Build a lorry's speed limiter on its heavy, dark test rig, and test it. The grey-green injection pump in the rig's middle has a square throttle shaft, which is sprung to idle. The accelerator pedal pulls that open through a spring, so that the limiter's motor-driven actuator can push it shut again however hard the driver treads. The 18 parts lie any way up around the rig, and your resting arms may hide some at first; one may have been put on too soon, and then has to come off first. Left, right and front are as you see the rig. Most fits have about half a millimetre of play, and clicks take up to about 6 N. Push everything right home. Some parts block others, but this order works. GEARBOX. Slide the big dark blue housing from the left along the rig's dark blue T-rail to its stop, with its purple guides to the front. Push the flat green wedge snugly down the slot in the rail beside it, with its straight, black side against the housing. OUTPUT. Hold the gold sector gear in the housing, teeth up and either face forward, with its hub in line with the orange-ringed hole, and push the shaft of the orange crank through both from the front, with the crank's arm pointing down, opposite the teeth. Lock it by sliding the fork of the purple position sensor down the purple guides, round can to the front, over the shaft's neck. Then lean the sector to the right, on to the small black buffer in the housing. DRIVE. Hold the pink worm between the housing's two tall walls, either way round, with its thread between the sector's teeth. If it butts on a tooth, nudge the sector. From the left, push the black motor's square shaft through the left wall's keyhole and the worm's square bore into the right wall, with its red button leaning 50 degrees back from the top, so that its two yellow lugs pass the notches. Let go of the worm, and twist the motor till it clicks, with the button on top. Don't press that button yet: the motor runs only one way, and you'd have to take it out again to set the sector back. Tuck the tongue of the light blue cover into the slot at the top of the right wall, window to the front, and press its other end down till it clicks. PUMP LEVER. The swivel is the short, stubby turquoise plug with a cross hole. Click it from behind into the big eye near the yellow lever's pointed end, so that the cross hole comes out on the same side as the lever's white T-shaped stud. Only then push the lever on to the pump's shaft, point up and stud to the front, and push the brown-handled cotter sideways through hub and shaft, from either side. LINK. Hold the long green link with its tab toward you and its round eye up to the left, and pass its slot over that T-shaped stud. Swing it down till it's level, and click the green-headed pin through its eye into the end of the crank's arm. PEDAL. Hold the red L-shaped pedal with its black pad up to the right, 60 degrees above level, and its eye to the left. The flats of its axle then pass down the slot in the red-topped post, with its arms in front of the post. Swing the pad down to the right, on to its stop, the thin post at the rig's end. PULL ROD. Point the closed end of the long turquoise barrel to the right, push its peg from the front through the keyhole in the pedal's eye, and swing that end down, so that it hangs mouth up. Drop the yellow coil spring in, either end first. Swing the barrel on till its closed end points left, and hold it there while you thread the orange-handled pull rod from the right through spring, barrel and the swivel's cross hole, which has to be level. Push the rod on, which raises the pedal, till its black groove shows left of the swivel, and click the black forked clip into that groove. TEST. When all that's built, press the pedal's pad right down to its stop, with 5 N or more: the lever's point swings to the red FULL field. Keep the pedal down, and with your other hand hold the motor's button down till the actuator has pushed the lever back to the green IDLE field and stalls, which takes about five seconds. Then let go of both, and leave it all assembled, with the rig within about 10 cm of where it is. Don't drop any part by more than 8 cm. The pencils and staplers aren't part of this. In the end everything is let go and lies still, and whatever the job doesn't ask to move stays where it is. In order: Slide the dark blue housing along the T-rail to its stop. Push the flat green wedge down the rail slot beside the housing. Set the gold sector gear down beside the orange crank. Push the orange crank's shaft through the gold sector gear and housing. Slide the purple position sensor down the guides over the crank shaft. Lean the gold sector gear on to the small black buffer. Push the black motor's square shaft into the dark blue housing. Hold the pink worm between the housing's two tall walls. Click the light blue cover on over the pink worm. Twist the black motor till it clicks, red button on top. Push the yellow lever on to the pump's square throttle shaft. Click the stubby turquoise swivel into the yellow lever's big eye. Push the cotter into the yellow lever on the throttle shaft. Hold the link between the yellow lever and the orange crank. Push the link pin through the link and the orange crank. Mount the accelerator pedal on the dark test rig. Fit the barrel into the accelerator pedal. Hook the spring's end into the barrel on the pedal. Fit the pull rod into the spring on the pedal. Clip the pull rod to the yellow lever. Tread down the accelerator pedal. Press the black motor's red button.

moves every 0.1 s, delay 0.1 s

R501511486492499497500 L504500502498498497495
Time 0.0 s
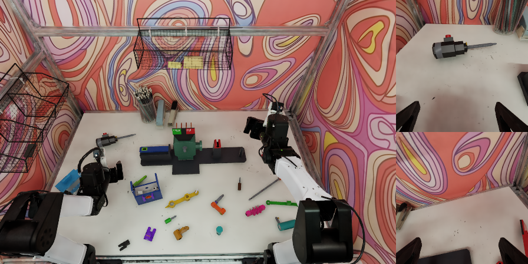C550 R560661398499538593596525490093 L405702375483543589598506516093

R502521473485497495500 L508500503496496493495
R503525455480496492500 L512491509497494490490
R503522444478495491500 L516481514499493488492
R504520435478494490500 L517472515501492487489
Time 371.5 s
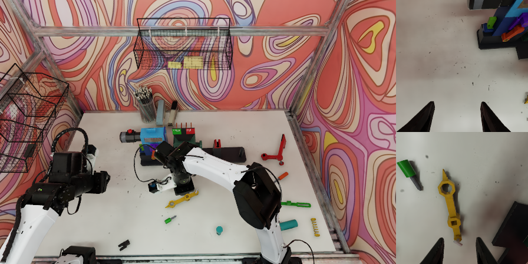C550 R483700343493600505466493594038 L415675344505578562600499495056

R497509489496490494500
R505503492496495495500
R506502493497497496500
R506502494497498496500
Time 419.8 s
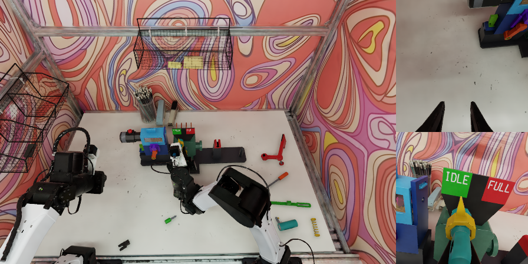C550 R484682382495501600598482505013 L415675344503579561600502494031

R502502498
R502502498
R502502498
R502501499
hold
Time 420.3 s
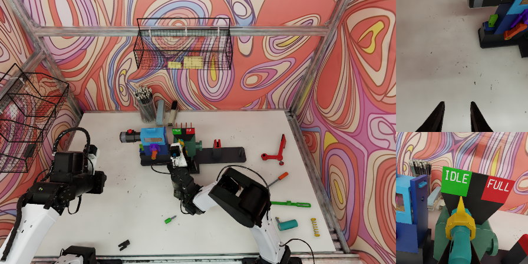C550 R484683381495501600598482505013 L415675344503579561600502494031

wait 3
R500498499
R499497499
R499497500
R499497500
R499497500
R499497501
R499497501
R499498502
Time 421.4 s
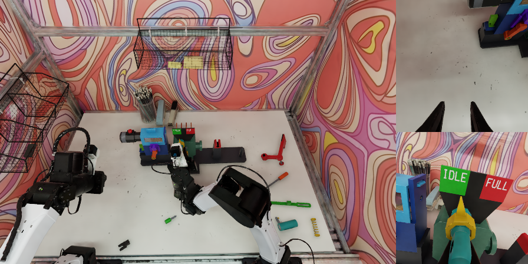C550 R484683381496501600598482505013 L415675344503579561600502494031

R499499503
R499500503
R499499504
R498499504
R498499503
R498499503
R498499503
R497498503
R497498502
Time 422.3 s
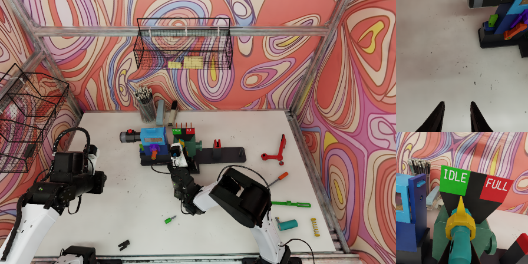C550 R484683381496502600598481505013 L415675344503579561600502494031

R498499501
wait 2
R499501501
R499501501501499499490
R499501502
R499502503
R499502504
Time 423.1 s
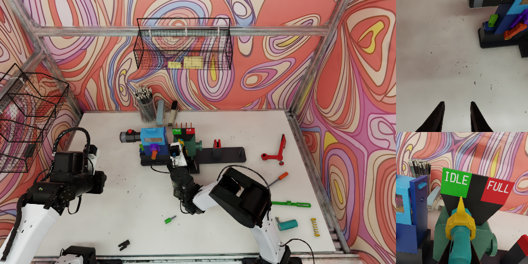C550 R484682382495501600598481505013 L415675344503579561600502494031

R499502504
R499502505
R500501505
R500501505
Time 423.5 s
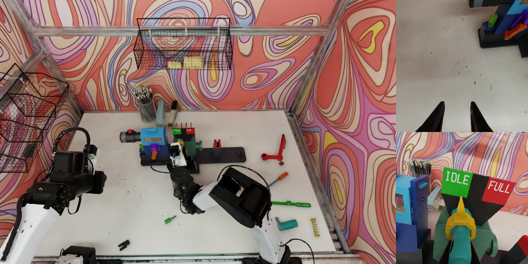C550 R484682382495501600598481505013 L415675344503579561600502494031

R500501505
R500501505
R500501505
R500501505
R500500504
hold
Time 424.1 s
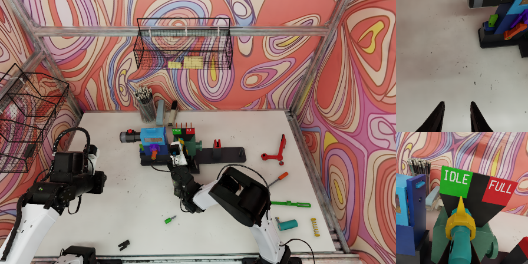C550 R484683383495501600598480505013 L415675344503579561600502494031

R499500498
R499500497
R499500498
hold
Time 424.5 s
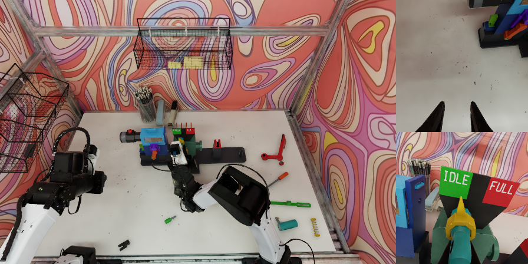C550 R484683384495501600598481505013 L415675344503579561600502494031

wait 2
R501500501
R500500503499500501490
R499501505
R498501507
R497500508
R497500508
R496500505
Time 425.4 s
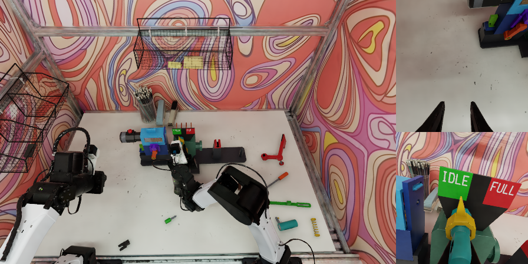C550 R484683385495501600598481505013 L415675344503579561600502494031

R496500502
R496500501
R496500501
R496500502
R497500502
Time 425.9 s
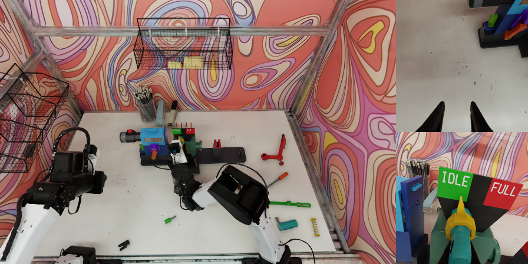C550 R484683385495501600598481505013 L415675344503579561600502494031

R497500501
R497500501
R498500500
hold
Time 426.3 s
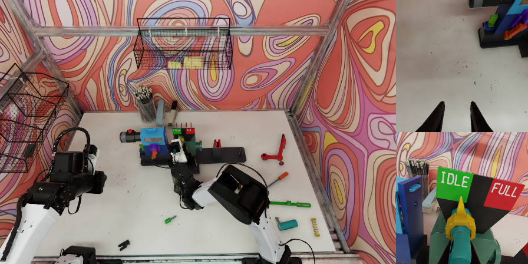C550 R484683386496501600598481504013 L415675344503579561600502494031

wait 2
R501498503501500501490
R504496507
R503496506
R501496503
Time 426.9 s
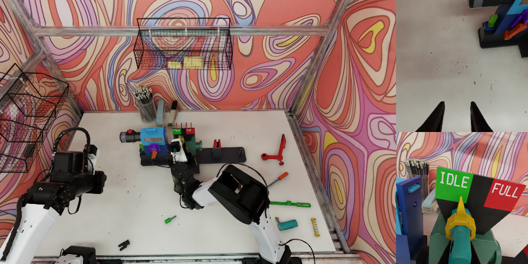C550 R484683386495501600598481505013 L415675344503579561600502494031

R499497500
R497499498
R496499497501499500490
R497500497
R498500498
R498500498
R498500498
R498500498
R498500498
R498500498
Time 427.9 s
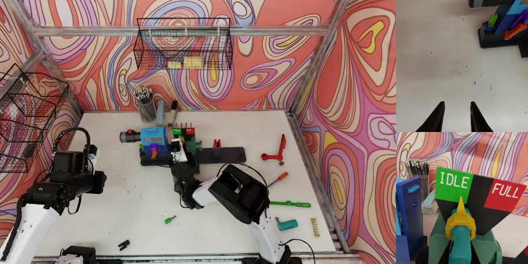C550 R484683387495501600598482505013 L415675344503579561600502494031

R498500498
R498500498
R498500498
R498500499
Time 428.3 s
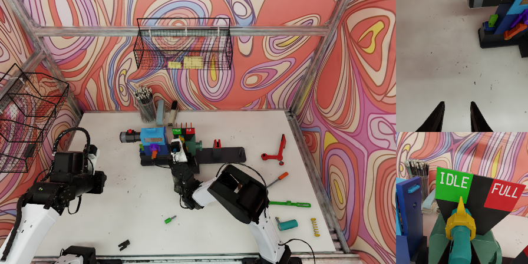C550 R484683386495501600598482505013 L415675344503579561600502494031

R498500499
R498500499
R498500499
R498500499
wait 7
R500500500500500500514
R502500501500500500508
R502500501500501500506
R508503504
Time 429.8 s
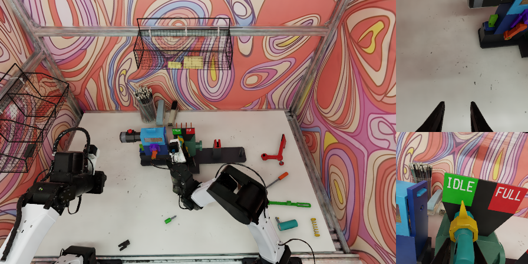C550 R482682386494500600598483506022 L415675344503579561600502494031

R507503497
R507503490499502500500
R508503482
R508505476
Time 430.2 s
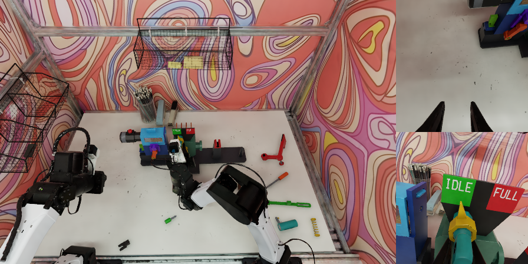C550 R482681385495499600599484504021 L415675344503579561600502494031

R508506474498501498500
R512505478498502497500
R522501493498506498500
R526499502498508498500
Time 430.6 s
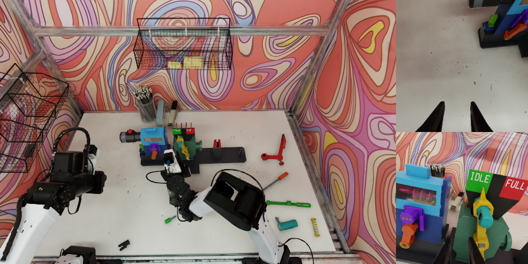C550 R477683375487499599598483512020 L415675344503579561600502494031

R527500506498509498500
R527502506498509498500
R527503506498509497500
R527503506498509497500
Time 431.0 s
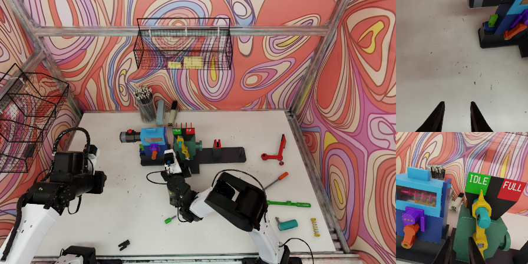C550 R477682375487499599598484512020 L415675344503579561600502494031

R522502505498507498500
R516502505498506498500
R510504504499503498500
R504505501
